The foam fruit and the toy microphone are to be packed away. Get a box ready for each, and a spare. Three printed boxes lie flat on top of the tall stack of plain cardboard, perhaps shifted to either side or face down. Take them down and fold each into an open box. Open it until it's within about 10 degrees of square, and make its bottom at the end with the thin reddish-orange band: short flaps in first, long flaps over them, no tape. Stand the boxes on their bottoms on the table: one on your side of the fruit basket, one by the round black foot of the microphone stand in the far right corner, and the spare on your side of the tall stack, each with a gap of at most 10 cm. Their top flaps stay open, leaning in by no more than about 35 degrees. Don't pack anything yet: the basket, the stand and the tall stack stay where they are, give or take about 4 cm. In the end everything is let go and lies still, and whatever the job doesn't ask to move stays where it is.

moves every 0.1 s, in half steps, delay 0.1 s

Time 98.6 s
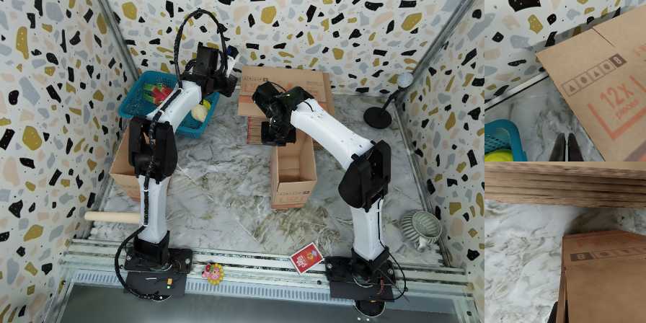C559 R529678376500598520600501498003 L494664434548559565581500441000

hold
hold
hold
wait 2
R498500501501500502529 L501504502500504500500
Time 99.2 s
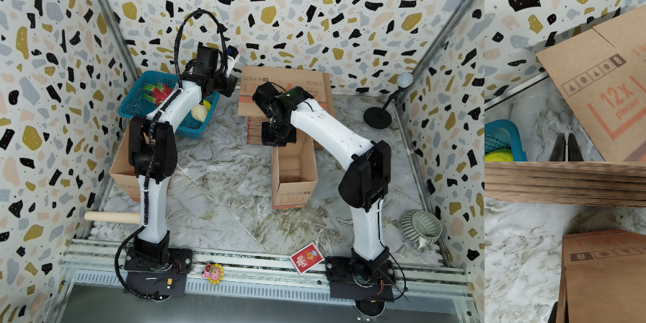C559 R529678376501598520600500498003 L494664434548559565581500441000

R498500501501500502529 L499508503500506500500
R493472499512500504519 L502510504499510498500
R482438503529500507500 L503508503500514500500
R479408502543500510500 L500504504502516499500
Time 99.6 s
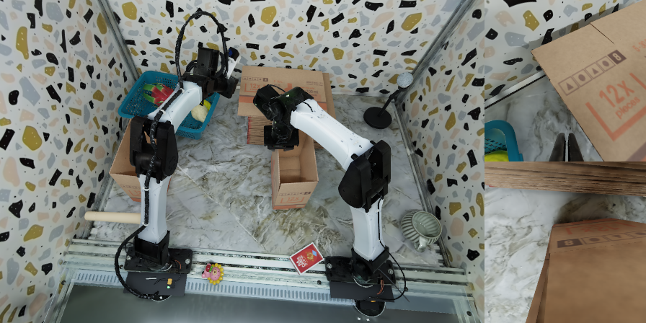C559 R532680372506599515600494498030 L495666434549560563579499439000

R475380502555500512500 L495502504502516499500
R479388511552502515500 L494502500502512499500
R480390519554504514500 L496504500500512500500
R484396524555506512500 L499506498500512500500
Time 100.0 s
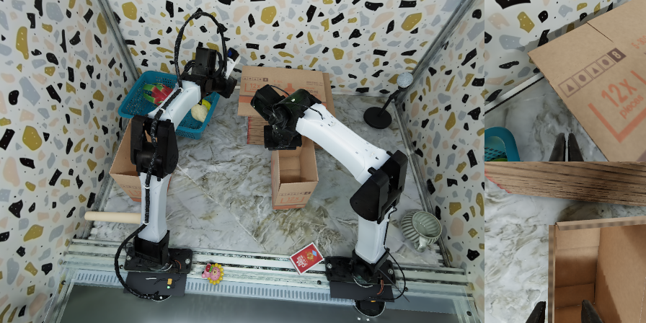C559 R531667368506595530600493501030 L495667435553559561576500435000

R482408525550506512500 L500506500500512500500
R503418544548496517500 L497508499498512501500
R529430564545490520500 L496506500497512499500
R534440570542486522500 L495506498497512499500
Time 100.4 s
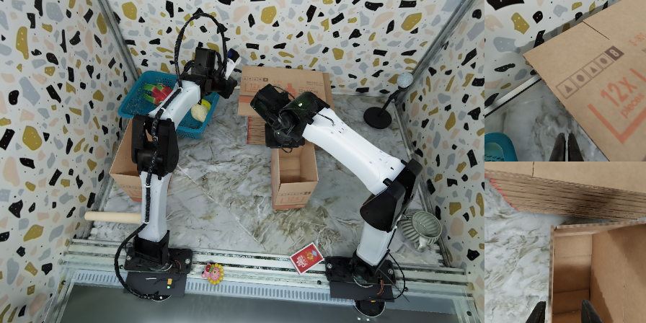C559 R533660367507590543600491502030 L496668436556558559573500431000

R535440585540482524493 L496508495496512500500
R526444589539476525493 L497510493496512502500
R530450592537470526495 L499510492496512502500
R513450579534474525500 L499508492496510500500
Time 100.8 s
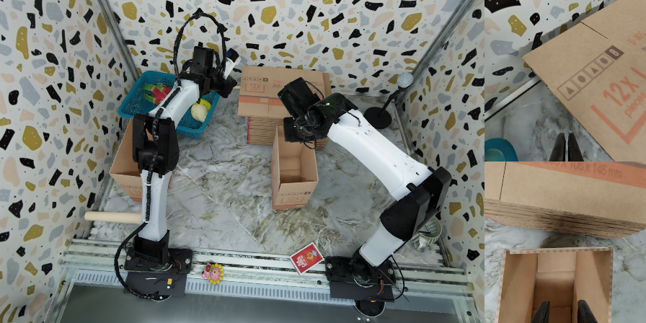C559 R543658373504587549600492506024 L495669437558558558570501429000

R512444580536470524495 L501506493496508500500
R513440583539468525500 L503504492496504500500
R524440588539464525500 L505504491
R520440578538472523500 L505504491
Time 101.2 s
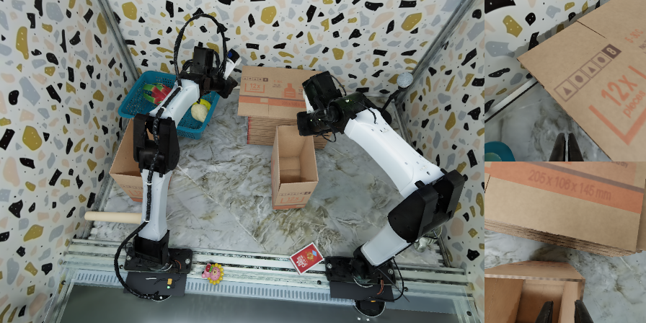C559 R553660382494586551599497517019 L496669437560558556568501427000

R515436578540468522495 L509504490
R518434579542466522495 L511504491
R527434586542464522500 L512504493
R524436579540472518500 L512504493
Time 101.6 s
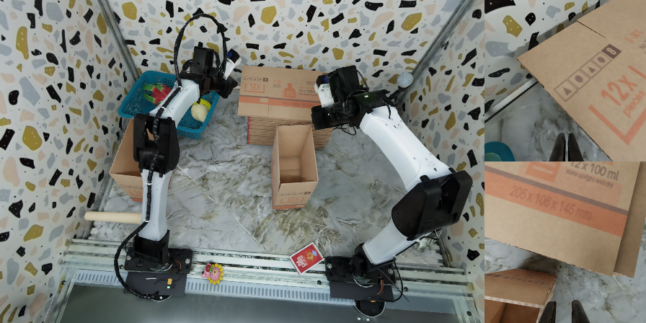C559 R562660389484583553597501526014 L496669437560558556568501427000

R521440580539468516500 L514504492
R521446587539466516500 L514504492
R532448597539462516500 L515504494
R530440592541470515500 L511504495
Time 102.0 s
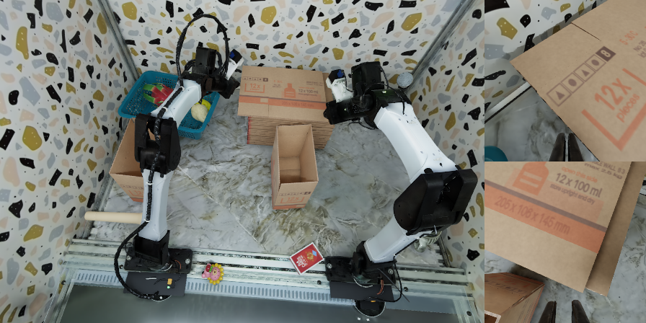C559 R571660395475580554593505536014 L498669436560557555567501426000

R527430591545468514494 L511504495
R526426589547466513494 L511504495
R536426598547462515500 L515504494
R533434584544470512500 L515504494
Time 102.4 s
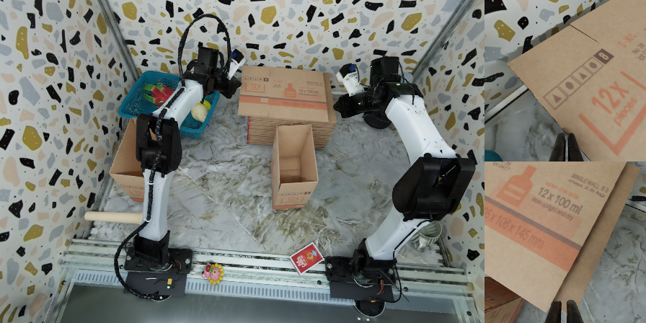C559 R578660402467577555589508544007 L499669436560557556567501426000

R534442581541468511494 L515504494
R532446578541464511494 L515504494
R539446588543462510500 L515506494
R533476584537470511500 L512506493
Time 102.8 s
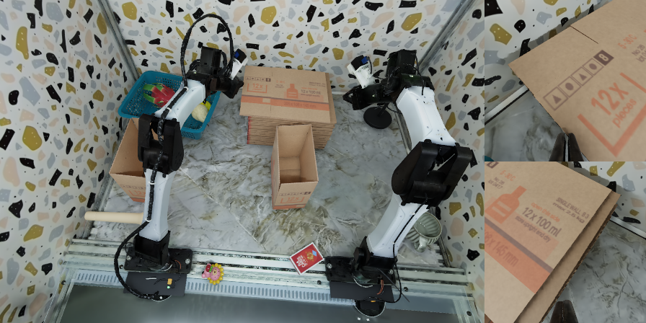C559 R588659413456570557583507555000 L502669437560557556567501426000

R517500577532476508500 L508506492
R497514571528480506500 L503508492494500500500
R491490560530484505500 L501508493
R491480556532488504500 L501506493
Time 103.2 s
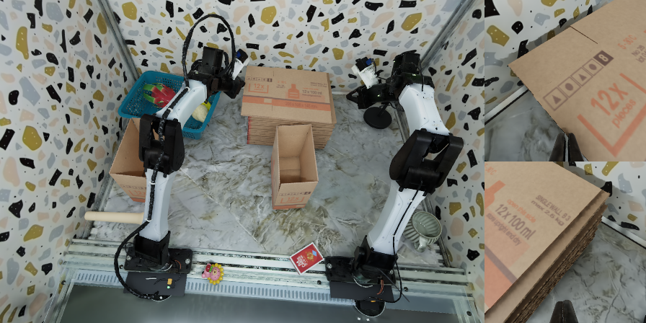C559 R593668420450568554579510561000 L503669436560557556567501426000

R490470554536490502500 L501508493
R490476554534492503500 L501506493
R488488550530492505500 L502506495
R487500542526492504500 L501504497
